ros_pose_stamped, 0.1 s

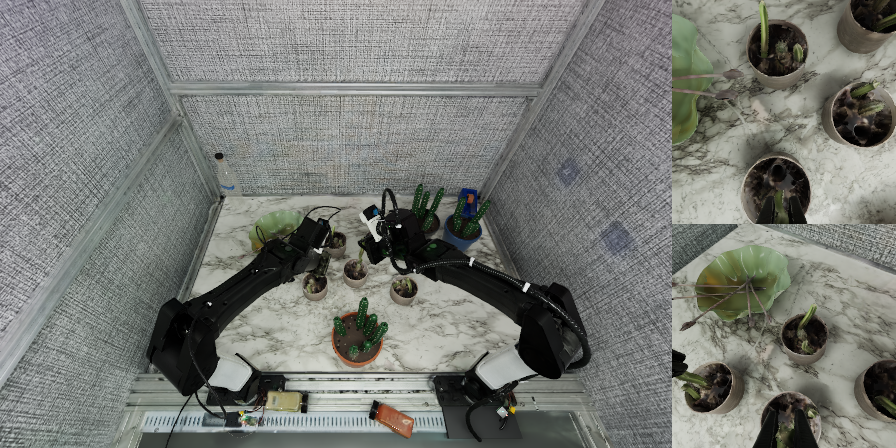R 351 -13 207, 56 58 -59, 64 -75 -14, 10. L 314 121 167, 51 -20 -84, -36 -93 0, 9. Camera -134 70 876, 64 0 -77, 0 -100 1
right_pose: {position: {x: 0.3511, y: -0.0131, z: 0.2066}, orientation: {x: -0.847, y: -0.279, z: -0.399, w: 0.213}}
right_gripper: {position: 0.0104}
left_pose: {position: {x: 0.3137, y: 0.1209, z: 0.1672}, orientation: {x: 0.942, y: -0.177, z: 0.281, w: 0.053}}
left_gripper: {position: 0.0092}

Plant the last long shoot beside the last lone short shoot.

right_pose: {position: {x: 0.3387, y: 0.0135, z: 0.1696}, orientation: {x: -0.832, y: -0.304, z: -0.407, w: 0.222}}
right_gripper: {position: 0.0078}
left_pose: {position: {x: 0.3227, y: 0.1228, z: 0.1549}, orientation: {x: 0.938, y: -0.160, z: 0.302, w: 0.051}}
left_gripper: {position: 0.0074}
